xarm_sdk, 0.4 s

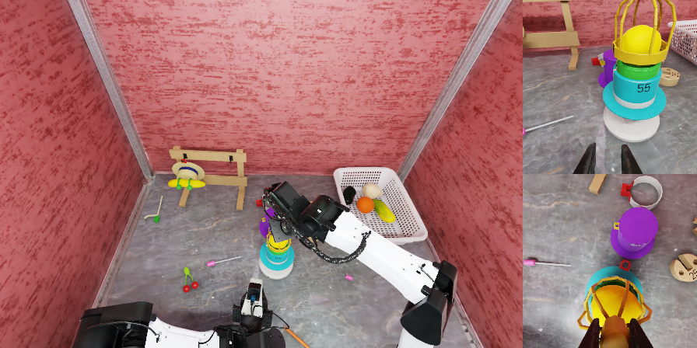R 320 10 237, 48 20 -85, 37 -93 0, 20. L 186 75 130, 97 -13 -22, -14 -99 -1, 17. Camera -97 72 888, 69 0 -72, 1 -100 2
right.set_servo_cartesian([320.4, 9.5, 236.7, -179.7, -31.6, 21.5])
right.set_gripper_position(185)
left.set_servo_cartesian([186.0, 74.9, 130.3, -176.5, -77.6, -11.4])
left.set_gripper_position(158)

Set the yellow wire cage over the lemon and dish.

right.set_servo_cartesian([320.3, 9.6, 231.1, -179.8, -31.3, 21.7])
right.set_gripper_position(71)
left.set_servo_cartesian([186.1, 75.0, 130.4, -176.2, -77.6, -11.5])
left.set_gripper_position(153)
